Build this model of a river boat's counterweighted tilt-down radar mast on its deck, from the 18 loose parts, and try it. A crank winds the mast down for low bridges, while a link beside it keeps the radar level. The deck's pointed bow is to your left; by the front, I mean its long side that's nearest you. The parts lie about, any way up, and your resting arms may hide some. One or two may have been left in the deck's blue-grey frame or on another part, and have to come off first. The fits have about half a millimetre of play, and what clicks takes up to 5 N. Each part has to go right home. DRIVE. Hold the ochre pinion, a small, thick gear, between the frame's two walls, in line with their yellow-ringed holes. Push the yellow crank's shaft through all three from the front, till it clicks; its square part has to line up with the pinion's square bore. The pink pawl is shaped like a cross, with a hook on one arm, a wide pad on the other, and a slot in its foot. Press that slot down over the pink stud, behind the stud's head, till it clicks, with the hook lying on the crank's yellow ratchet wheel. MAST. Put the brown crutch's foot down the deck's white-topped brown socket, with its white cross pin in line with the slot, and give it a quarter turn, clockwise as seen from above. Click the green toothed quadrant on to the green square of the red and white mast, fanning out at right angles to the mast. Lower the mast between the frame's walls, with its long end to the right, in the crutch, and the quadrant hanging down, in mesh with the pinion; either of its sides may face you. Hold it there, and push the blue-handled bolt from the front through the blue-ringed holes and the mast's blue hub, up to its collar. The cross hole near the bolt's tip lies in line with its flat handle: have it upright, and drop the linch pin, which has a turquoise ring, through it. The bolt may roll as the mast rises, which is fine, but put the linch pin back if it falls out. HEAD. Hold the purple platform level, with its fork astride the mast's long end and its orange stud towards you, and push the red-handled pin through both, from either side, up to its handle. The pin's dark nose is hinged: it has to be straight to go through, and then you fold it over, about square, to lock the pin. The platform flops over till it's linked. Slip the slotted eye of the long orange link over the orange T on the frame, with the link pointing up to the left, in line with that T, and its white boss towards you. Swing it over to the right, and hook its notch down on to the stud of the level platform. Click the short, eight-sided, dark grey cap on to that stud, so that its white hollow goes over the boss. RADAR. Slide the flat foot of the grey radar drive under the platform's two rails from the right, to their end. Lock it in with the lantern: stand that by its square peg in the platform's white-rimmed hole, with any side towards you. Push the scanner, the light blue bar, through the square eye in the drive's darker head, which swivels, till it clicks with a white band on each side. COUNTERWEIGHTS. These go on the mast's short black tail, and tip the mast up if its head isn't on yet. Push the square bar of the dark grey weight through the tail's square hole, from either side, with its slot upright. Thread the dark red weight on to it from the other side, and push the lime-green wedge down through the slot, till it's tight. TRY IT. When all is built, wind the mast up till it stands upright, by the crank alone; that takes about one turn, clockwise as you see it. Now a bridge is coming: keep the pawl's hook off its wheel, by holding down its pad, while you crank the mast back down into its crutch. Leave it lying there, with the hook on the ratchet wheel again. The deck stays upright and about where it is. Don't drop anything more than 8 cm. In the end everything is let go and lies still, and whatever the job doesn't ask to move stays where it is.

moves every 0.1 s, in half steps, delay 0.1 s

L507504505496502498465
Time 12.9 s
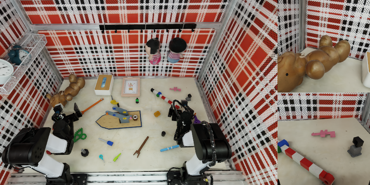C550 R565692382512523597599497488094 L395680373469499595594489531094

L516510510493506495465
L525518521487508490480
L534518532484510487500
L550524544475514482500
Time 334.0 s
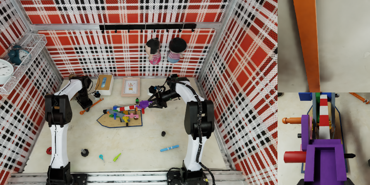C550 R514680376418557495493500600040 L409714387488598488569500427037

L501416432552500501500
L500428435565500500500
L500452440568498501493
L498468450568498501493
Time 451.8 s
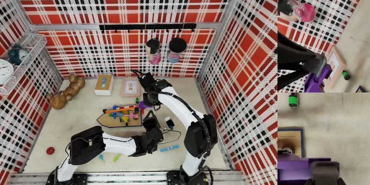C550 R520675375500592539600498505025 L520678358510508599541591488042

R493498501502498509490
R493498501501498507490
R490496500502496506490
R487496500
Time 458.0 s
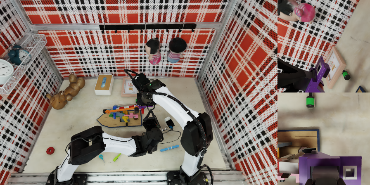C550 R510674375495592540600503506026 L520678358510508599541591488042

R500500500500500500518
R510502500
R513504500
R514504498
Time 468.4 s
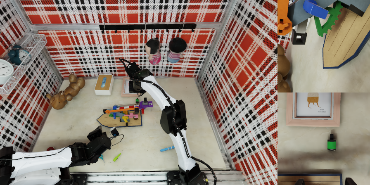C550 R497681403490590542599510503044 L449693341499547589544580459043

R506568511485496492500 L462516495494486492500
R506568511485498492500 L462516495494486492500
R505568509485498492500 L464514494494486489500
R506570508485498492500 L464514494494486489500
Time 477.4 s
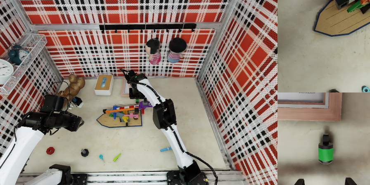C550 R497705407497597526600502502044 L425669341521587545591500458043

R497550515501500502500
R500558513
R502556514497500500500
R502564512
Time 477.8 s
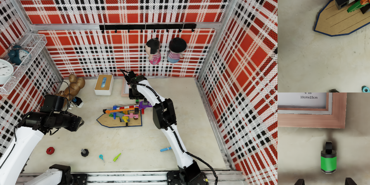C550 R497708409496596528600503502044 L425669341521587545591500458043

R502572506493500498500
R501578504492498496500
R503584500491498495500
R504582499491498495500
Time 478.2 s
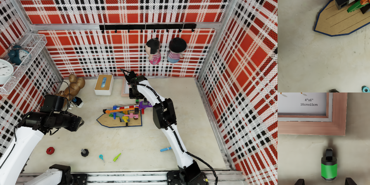C550 R497710410496596529600504502044 L425669341521587545591500458043

R506578498491498495500
R506572495491498495500
R508570494489498496500
R508570491488498495500
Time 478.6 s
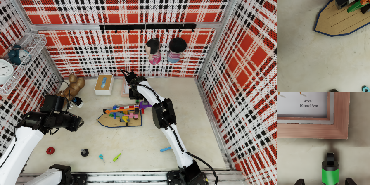C550 R496711411496595530600504502044 L425669341521587545591500458043

R508568491488498495500
R506568492488498495500
R505566491488498495500
R504554492491498495500
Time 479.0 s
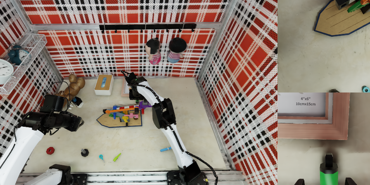C550 R497715410497596528600503502044 L425669341521587546591501458043

R502528496
hold
R498494501
R497496500
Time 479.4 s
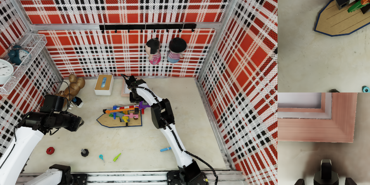C550 R498720410499597525600501502044 L425669341521587546591501458043

R499496498
R499496498
R499496498
R500494500
R500494500501500502460
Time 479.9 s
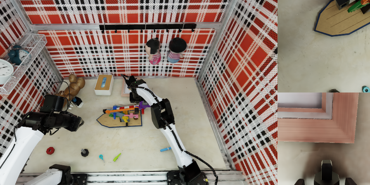C550 R498721410498597524600501502044 L425669341521587546591501458043

R500494500501500502460
R499494498501500502476
R497494500501500502480
R497494500501500502480
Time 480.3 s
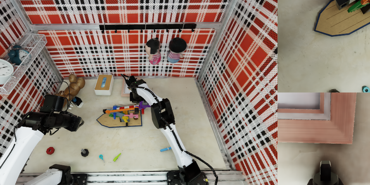C550 R498721410499597525600501502021 L425669341521587546591501458043

R499494498498500501480
R499494498
R499494498
R499494498
R499494498
R498494501
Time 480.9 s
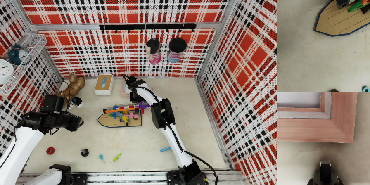C550 R498721409498597524600502502021 L425669341521587546591501458043

R500494503
R499498506
R503504503
R503506503
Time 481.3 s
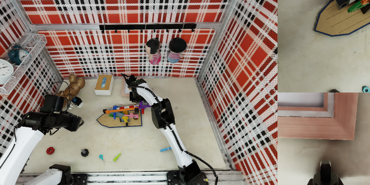C550 R497719409497597524600502503021 L425669341521587546591501458043

R503506503
R503506503
R501506502
R501506502
R501506502
R501504502
R501504502
R501506502
R501504502
R501504502
R502506499
R502506499
R502506499
R502506499
R502506499
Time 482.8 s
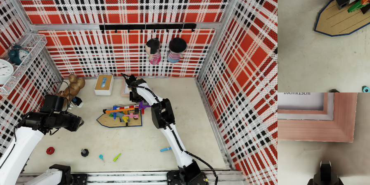C550 R497719410497597525600502502021 L425669341521587546591501458043

R502504499
hold
hold
R500496500
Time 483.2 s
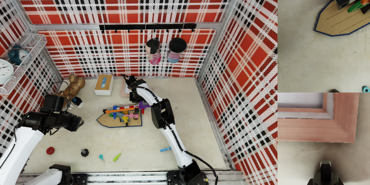C550 R497720410498597524600502502021 L425669341521587546591501458043

R500496500
R497488497
R495482494
R495474491
R497468490
R500462490
R498452491
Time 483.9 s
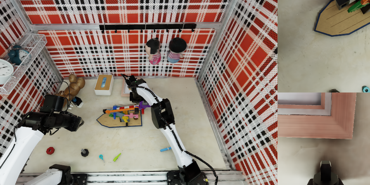C550 R498720408499597522600501502021 L425669341521587546591501458043

R498446491
R496436493505500503490
R495430494508500504490
R495420494508500504490
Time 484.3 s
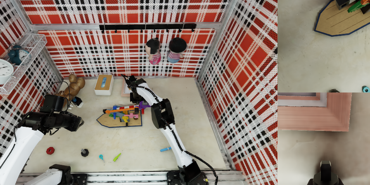C550 R499719407500598521600500502021 L425669341521587546591501458043

R493416495509500505490
R491416492508500506490
R489418493509500508490
R489418496510500509490
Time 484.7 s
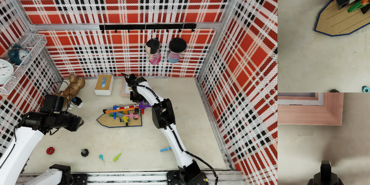C550 R499715407500598521600500502021 L425669341521587546591501458043

R489418496510500512490 L503492500503500500500
R489420496510500512490 L506486501506500501500
R489424493507500512490 L507478502508500501500
R488430489506500513490 L507472505511498501500
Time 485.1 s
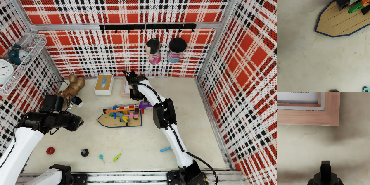C550 R499708407498597525600502502021 L425668341520586547591502458043

R487434487504500515490 L508472506513496500500
R485430489506500516490 L508472509513496500500
R487428487506500516490 L508472509513496500500
R487432485504500515490 L509470511513496500500
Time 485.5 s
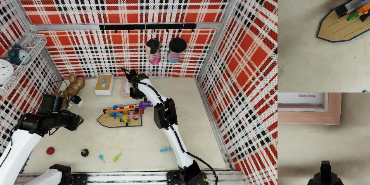C550 R498704407494596526600505502021 L426664342520583553591505459043

R486434483504498515490 L509470511513494500500
R486438483503498513490 L509470511512494498500
R487438482503498516490 L509470511512494498500
R489434483503500516490 L509470511513494497500
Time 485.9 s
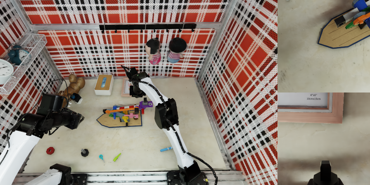C550 R497700406492596527600508502021 L428660342520580557591506460043

R487430485506500516490 L510470512513494497500
R486428483506498516490 L510470512513494497500
R486428483506498516490 L510468512513494497500
R487432482506498516490 L510470512513494497500
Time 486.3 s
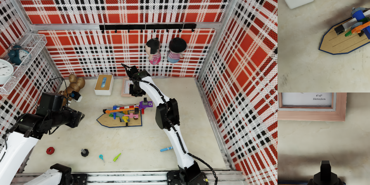C550 R496695405487595528599512503021 L429655344520576562592508462043

R489436481503498516490 L510470512513494497500
R488436479503498516490 L510468512512492495500
R487436482503498516490 L512468511513492494500
R487432482506500516490 L512468511513492494500
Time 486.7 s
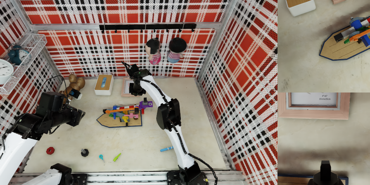C550 R495692404484595528599516503021 L431651345520572566593508464043

R489426483507500518490 L510470512513492494500
R489422483507500518490 L510468512513492494500
R487426482507498518490 L512466514513494494500
R489434481506498516490 L513466513512494493500
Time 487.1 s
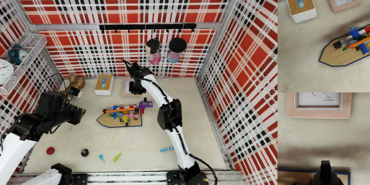C550 R495687403481594529598519503021 L433647345520569570594508466043

R491434479506498516490 L513468513512494493500
R492434478506498516490 L514470514512492493500
R491434479504498517490 L516472513511492491500
R491436479504498517490 L516470516511492491500
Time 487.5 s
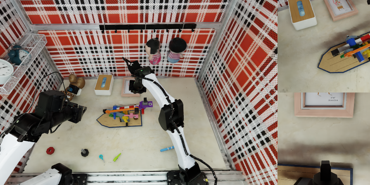C550 R494682402477593530597523504021 L435643346521564574594507468043

R491438479504498517490 L516470516511492491500
R493434480506498516490 L516472516511492491500
R492432478506498516490 L517472514511492491500
R494432477506498516490 L518474516511492491500
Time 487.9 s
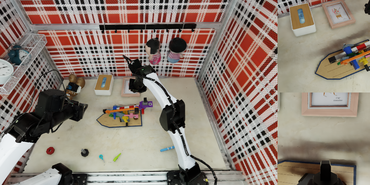C550 R493678401474591531596526505021 L437639347521560577595504470043

R494436477504498517490 L518472516509492490500
R494438477504498517490 L518470516509492490500
R495438475503498516490 L521470516509492490500
R495440475503498516490 L523472515509492490500
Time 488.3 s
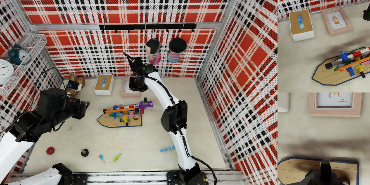C550 R493674399470590532595530505021 L440636348522557579596502472043

R494438474503498516490 L523474515508492488500
R494434474504498517490 L521476516508492488500
R494430474507496518490 L523474518508492488500
R495430473507496518490 L525476518508492488500
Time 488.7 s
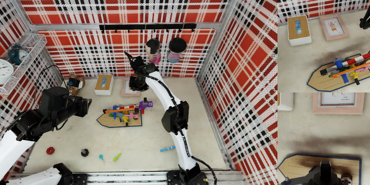C550 R493671398467589531594533505021 L443633349523554581596498473043

R495434473505496519490 L527476517508492488500
R494436474504496517490 L527478517507492486500
R492440475504498517490 L528478515507492486500
R492440475504498517490 L530478517507492486500
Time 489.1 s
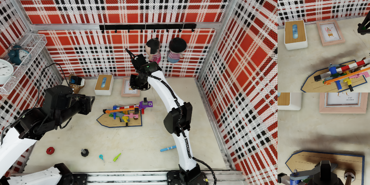C550 R493666396463587532593537506021 L447630351525550583597493475043

R494434474507496518490 L531480516507492486500
R494430471507496518490 L532482517507492486500
R494432471507496518490 L532486517507492486500
R494438471504496517490 L532486517504492486500
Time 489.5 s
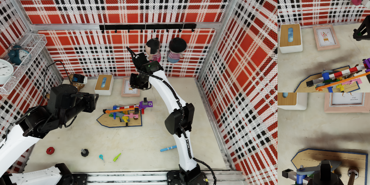C550 R492662394460586533591540507021 L452629352526548584597489476043

R496442470504496517490 L532486517504492486500
R497442468503496516490 L534488516504492486500
R499440467504496517490 L536490515505492488500
R497436466504496517490 L536494515504492489500
